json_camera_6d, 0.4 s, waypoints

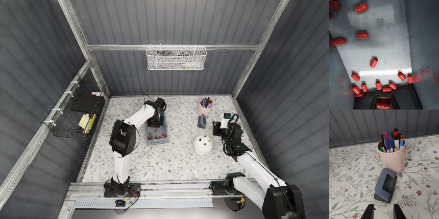R 325 87 853, -13 -47 87, 98 5 18, 24. L -54 122 937, 5 57 82, 100 1 -7, 18. Camera 887, -1 -64 -77
{"right": {"position": [0.325, 0.087, 0.853], "rotation": [0.132, -0.881, -0.455, 0.982, 0.054, 0.181], "gripper": 0.024}, "left": {"position": [-0.054, 0.122, 0.937], "rotation": [0.053, -0.824, 0.564, 0.997, 0.013, -0.074], "gripper": 0.018}}

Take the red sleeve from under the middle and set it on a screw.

{"right": {"position": [0.274, 0.100, 0.818], "rotation": [0.174, -0.842, -0.510, 0.937, -0.018, 0.349], "gripper": 0.023}, "left": {"position": [-0.033, 0.094, 0.886], "rotation": [0.123, -0.829, 0.545, 0.958, -0.044, -0.284], "gripper": 0.014}}
